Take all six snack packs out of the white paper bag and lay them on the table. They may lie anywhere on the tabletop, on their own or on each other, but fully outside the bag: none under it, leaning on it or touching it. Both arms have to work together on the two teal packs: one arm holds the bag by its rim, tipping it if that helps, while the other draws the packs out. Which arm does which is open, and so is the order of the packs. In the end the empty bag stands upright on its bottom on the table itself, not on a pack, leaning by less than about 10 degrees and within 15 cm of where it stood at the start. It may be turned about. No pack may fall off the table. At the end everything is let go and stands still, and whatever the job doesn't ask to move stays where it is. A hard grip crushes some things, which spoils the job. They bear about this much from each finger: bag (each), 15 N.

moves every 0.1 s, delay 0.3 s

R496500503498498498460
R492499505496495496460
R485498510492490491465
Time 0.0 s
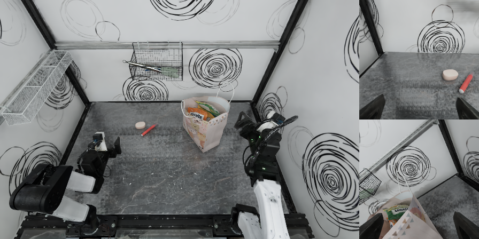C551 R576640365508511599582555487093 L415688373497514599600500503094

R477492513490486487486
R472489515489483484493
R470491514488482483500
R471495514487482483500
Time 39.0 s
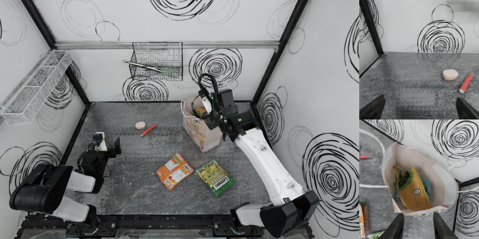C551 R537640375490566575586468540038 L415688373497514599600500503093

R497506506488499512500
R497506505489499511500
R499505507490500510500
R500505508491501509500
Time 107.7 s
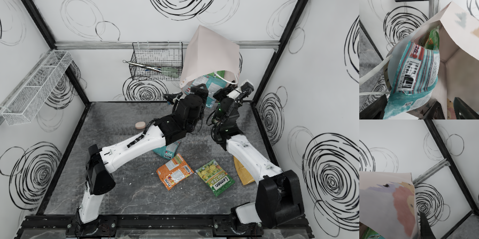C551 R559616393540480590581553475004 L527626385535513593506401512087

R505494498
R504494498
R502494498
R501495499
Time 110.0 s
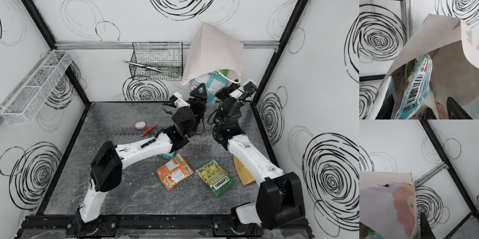C551 R561613391542475587580555477004 L528622389533474591491403476067

R495499492505501495500 L505501497510503500494
R494501493505501495500 L506502498510503500494
R494502493504501495500 L507504498510504501495
R494503494504501495500 L507504498510504501500
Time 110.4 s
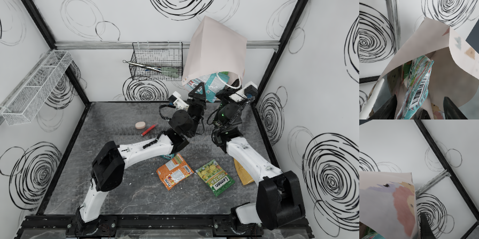C551 R561609387543466583581555481004 L527618387531463588485407466059

R494506498502501495500 L506505499508503502500
R494510501499500496500 L506506500506503502500
R493513504497500496500 L507507501504502503500
R493515506495500496500 L507508502503502504500
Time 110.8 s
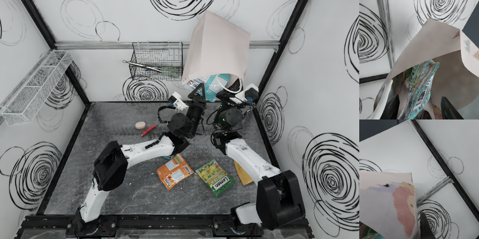C551 R561606384543458579582555485004 L527617386531456584482410460055

R493517507494500496500 L508509503502502504500
R493517508494500496500 L508510503502502504500
R493516507494499496500 L507510503501502504500
R495511506496499497500 L505506502501501503500
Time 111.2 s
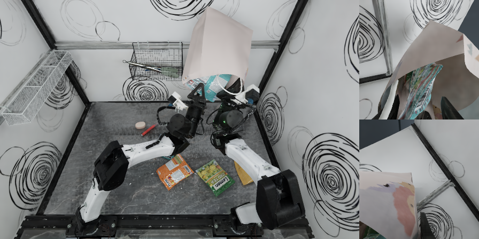C551 R561605383544456578582555485004 L527616386531454583481411458055

R497505502 L502500500
R498501501 L501498499
L500498500
L499498500
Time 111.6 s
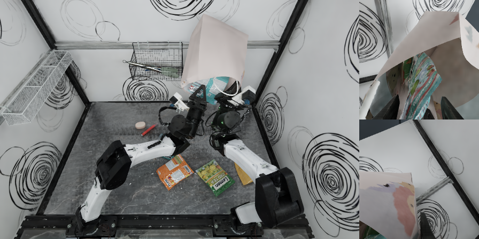C551 R560609385543458580584552483004 L529619387534455582484411458055

L499498500
L499498500
L499498500
L499498500
L499498500
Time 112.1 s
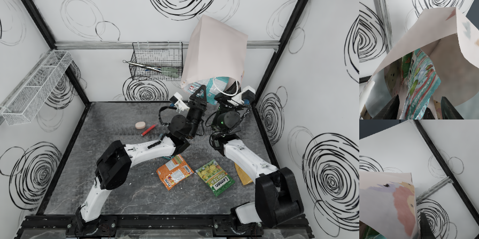C551 R560609385542458580584552483004 L529619387535455582484411457055

L499498500
hold
hold
hold
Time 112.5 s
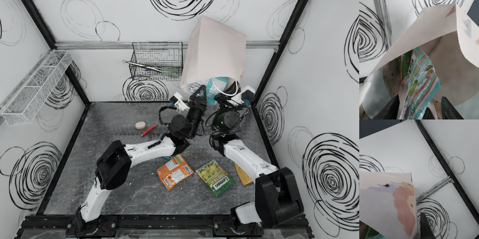C551 R559609385541458581584551483004 L529619387534454582484411457055

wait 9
R501502503496501501500 L501501502497500502500
R502504505493501502500 L501502503494500504500
R503508510487501503500 L502504506489500508495
R505507511483501506500 L501503507484499510495
R508504511482502508500 L499498507482499511494
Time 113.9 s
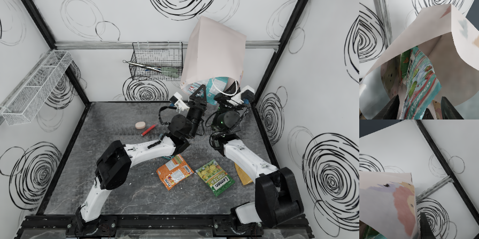C551 R559611386541461582585550482004 L529620387534456583486410459055

R510504510481503509500 L496490506481499510494
R511506510481504509500 L494488504482499510494
R511509509481504508500 L494492504482499510494
R511510507483504506500 L493498503484498510500
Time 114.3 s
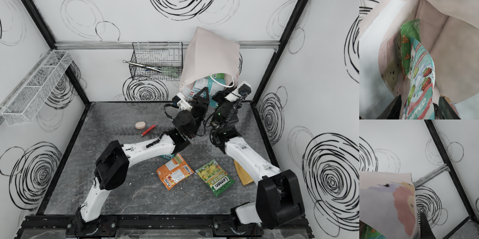C551 R558615391541479589584548473004 L532625391538475589498403474047

R511512506485504505500 L493502503486498509494
R509513507487504505500 L493504503487498508500
R509511508488504505500 L494505504488498507500
R508507507490504505500 L495506504488498507500
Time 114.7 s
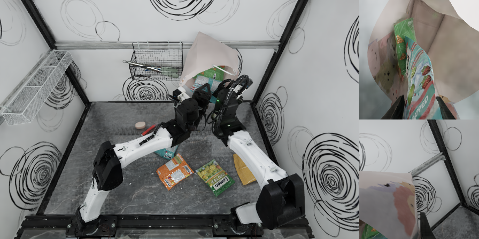C551 R559617393542496591581546465003 L532623392539491592507401488040

R509503505493504504500 L497511505490499507500
R508500503496504503500 L499518505492499506500
R508499501498503502500 L500522505494499506500
R508496501500503502500 L501519504495499504495
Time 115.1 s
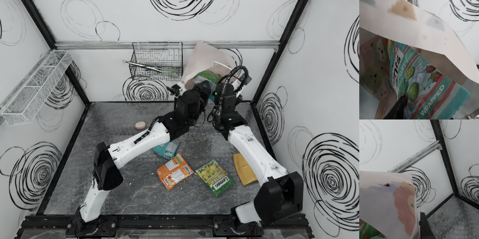C551 R559620396542509590580544459003 L531618392539500592510401496038

R507492501502503502500 L501514503497499503495
R507490501503504502500 L500508503498499501494
R506490500504503502500 L499504502499499500494
R505492499503503501500 L499503502500499500494
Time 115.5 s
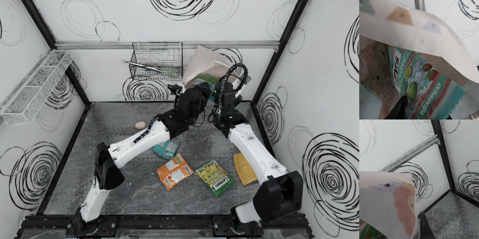C551 R560623396542513590580542457003 L531623393538507592515401501033

R505493499503503501500 L500504501500499501494
R504493499503503501500 L500504501500499501494
R504494499502502500500 L500503501500499501495
R503495499 L500504501500499501495
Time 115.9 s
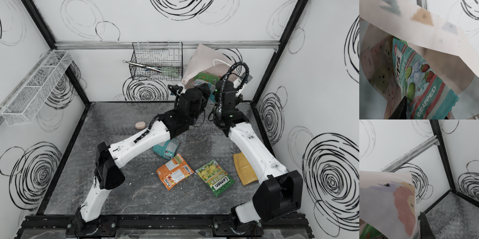C551 R560622396542513590579543456003 L531623393538507592514401501029

R502496499 L500505501499499501507
R501496499 L500504501
R501496499 L500504501
R500496500 L500503500
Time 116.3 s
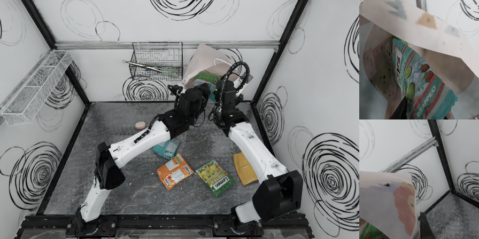C551 R561621396544512589578544455003 L531623393538506592514401501028

R500496500 L500503500
R500496500 L500503500
R500496500 L500503500
R500497500 L500503500
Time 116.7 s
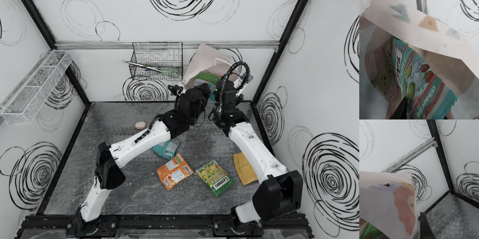C551 R561621396544512589578544455003 L531623393537506593514401501028

R500497500 L500503500
R500497500 L500503500
R500497500 L500503500
R500498500 L500503500
R500498500 L500503500
R500498500 L500503500
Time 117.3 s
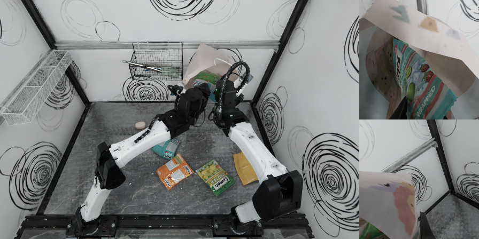C551 R561621396544512589578543455003 L531623393537507593514401501028

L500503500
L500502500
L500503500
L500503500
L500502500
L500502500
L500502500
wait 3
L498497498502501504500
L497493495503502507500
L492487486504503510500
R498499500 L488479477505504511500
R498499500 L483473464505504508500
L481468455504503504500
L486471461504502501500
L490470458504502498500
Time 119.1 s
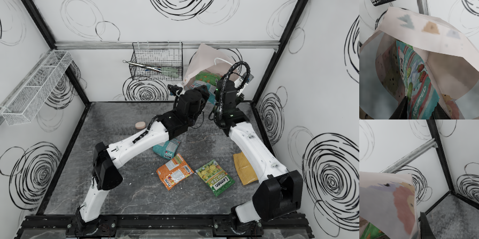C551 R561621396544512589578543456004 L528624391537509592525403500028

R500502499 L491472457504503497500
R500505499 L489472456503503496500
R500505499 L489471457503503496500
R501505499 L490471463503502495500
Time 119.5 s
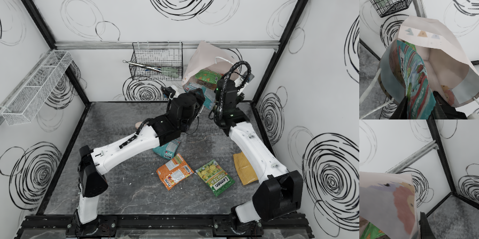C551 R561619397544510589578545457004 L523621381537510592529404499028

R501505499 L491472470504502494500
R501505499 L492472474504502494500
R500505499 L492472477504502494500
R500505499 L492472479504501493500
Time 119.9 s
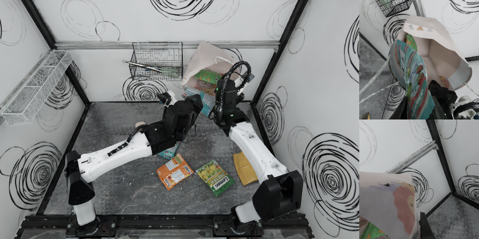C551 R562619397544510589578545456004 L520619371538511592531405499028

R500505499 L492471480504501493500
R500505499 L492471480503501493500
R500504499 L491470481503501493500
R500504500 L491470481504501492500
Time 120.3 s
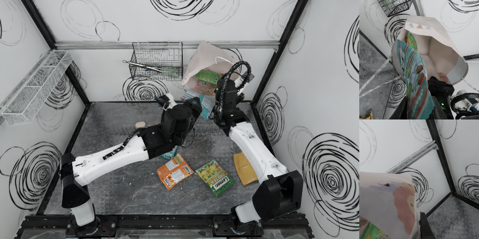C551 R562619396544510589578545456004 L519619368538512592531405499028

R501503499 L492470484504501492500
R500503500 L493468487504501490500
R500503500 L492464490505501489500
R499503500 L491463491505500488500
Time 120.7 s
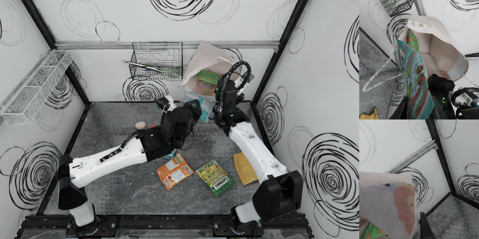C551 R562620396545510589578545456004 L519621365538514591535406500028

R500503500 L491463491505500488500
R500503500 L491463491505501488500
R500503500 L491464492505500488500
R499505501 L493469493505500490500
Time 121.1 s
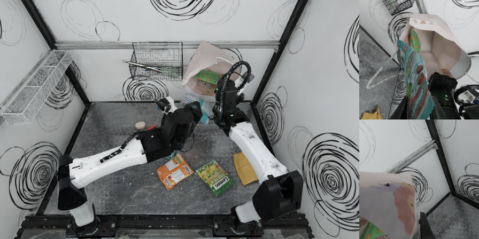C551 R562619396545510589578545456004 L519621365538514591535406500028

R499506502 L498478496504500492500
R499506502 L502489499502501495500
R499506502 L504498501
R499505502 L504501501
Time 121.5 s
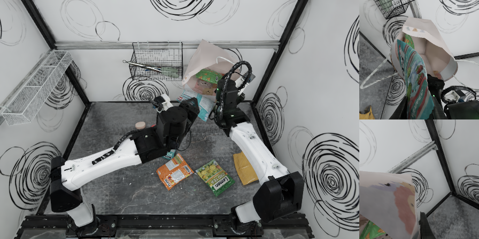C551 R562619396545510589578545456003 L516612362539508592527404496028

R499505502 L504502501
R499504502 L504503501
R499503502 L504503501
R500503502 L503503501
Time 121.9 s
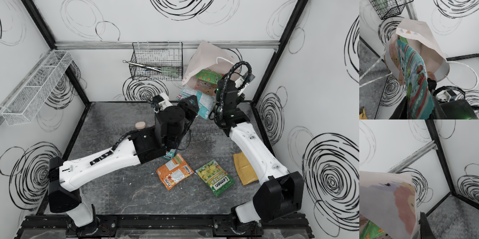C551 R562619396545510589578545456003 L516611362539506592526403496028

R499503502 L503503501
R499503502 L502503502
R499503502 L502503502
R500502501 L502502502
R499501501 L502502501
hold
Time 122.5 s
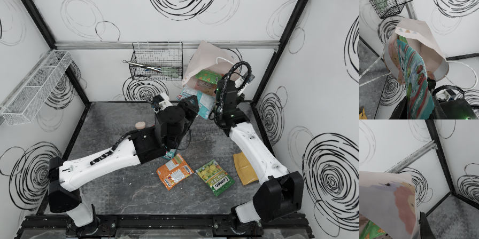C551 R562620396545510589578545456003 L517611362539506592525403495028

hold
L499498500
hold
hold
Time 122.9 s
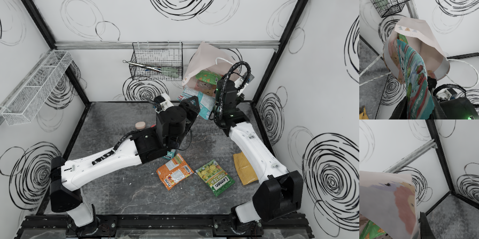C551 R562620396545511589578544455003 L517612362539507592526403496028

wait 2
L488498499
L477496498
L464493496
L451489496
L444482496
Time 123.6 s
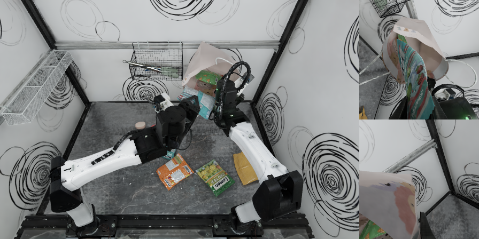C551 R562620396545511589578544455003 L517612362540507591526403496028

L443485495
L446494495499501500500
L457503495498502502500
L462516497495503503500
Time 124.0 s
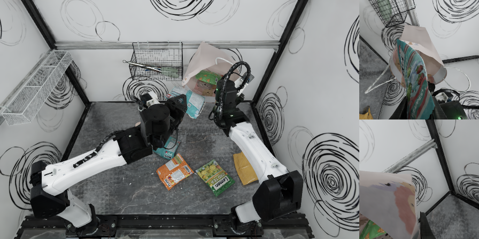C551 R562620396545511589578544455003 L502607362539506592524403496028

L465526497494505503500
L471528497494505503500
L474533497493505502500
L479534497492507501500
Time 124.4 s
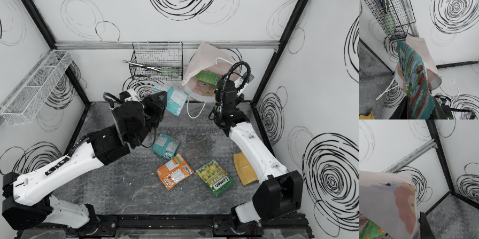C551 R562620396545511589578544455003 L488608362540508591525403498028

L480539497492507501500
L480542498491507502500
L482543497491508501500
L482543496491508501500
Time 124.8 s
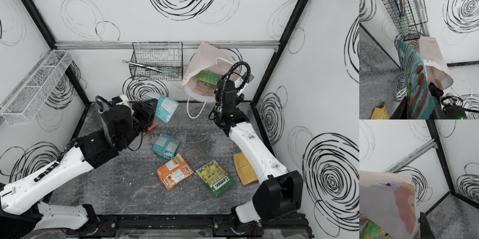C551 R562620396545511589578544455003 L480618362543516589527404504028

L488530495494506500500
L489529495494507499500
L488531496494507499500
L482538497493507499500
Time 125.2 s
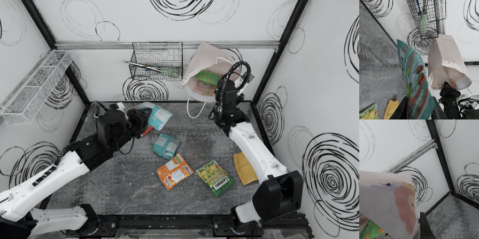C551 R562620396545511589578544456003 L474632363546526585530406513028

L487526497496505499500
L490524496496506499500
L490525496496507498500
L484534497495507499500
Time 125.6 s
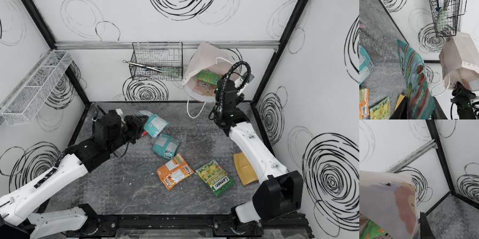C551 R562620396545511589578544456003 L469644363549535580533408520028

L487526497497506499500
L490525497498507500500
L491525497498509499500
L486533498497508500500
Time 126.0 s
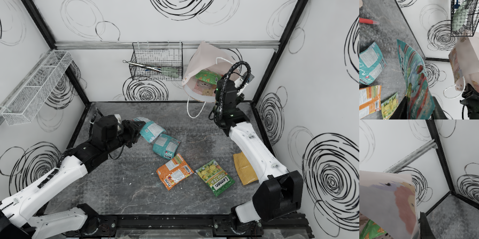C551 R562620396545511589578544456003 L464654364551542575533410528028

L489526497498507500500
L492527496497508500500
L492530497497509500500
L487540499495509501500
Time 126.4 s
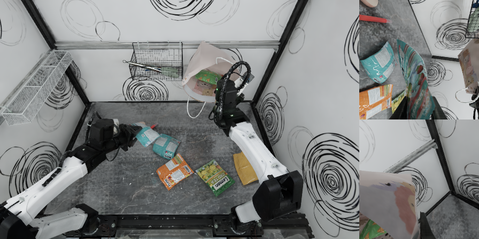C551 R562620396545511589578544456003 L459663364554546570534412532028

L491534498496507502500
L493534496496508501500
L493533496497509500500
L489539497496508501500
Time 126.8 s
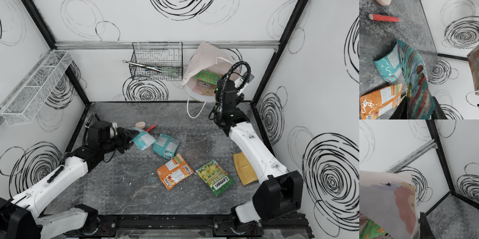C551 R562620396545511589578544456003 L454673365557551564536414537028

L491547497497507501500
L497547495499506500500
L501539494501506499500
L501529496503504499500
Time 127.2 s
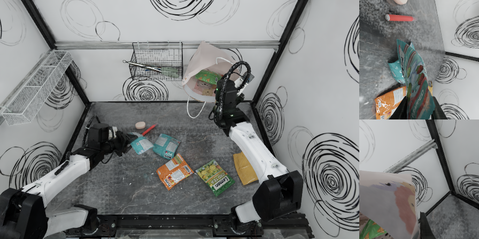C551 R562620396545511589578544456003 L451683365559556558538417540028

L501521499505503499500
L501512500506503499528
L501507499504503499528
L497509494503502499516
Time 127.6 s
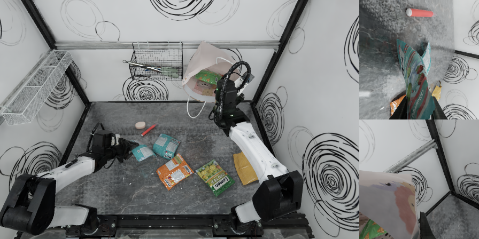C551 R562620396545511589578544456003 L451695364561557555540418541028

L494517490
L489531484
L487541482
L483538477
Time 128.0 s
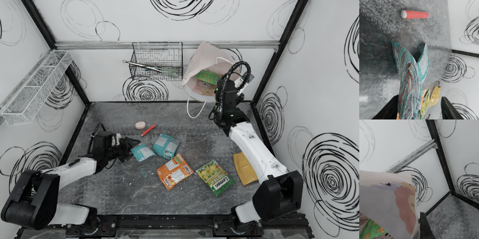C551 R562620396545511589578544456003 L451696365562553558539415537055

L481529475
L477513471502503500500
L475506468502504500500
L475494465502504500500
